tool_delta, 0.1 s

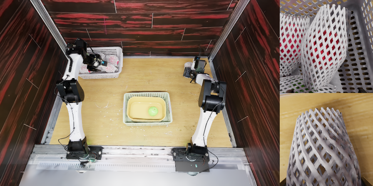R 360 876 663, 7 71 70, 98 9 -18, 71. L -296 807 678, 40 84 35, -20 46 -86, 66. Camera 916, -2 87 49, 100 2 0

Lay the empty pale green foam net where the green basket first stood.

R497503501499499500497 L500500500500500500501
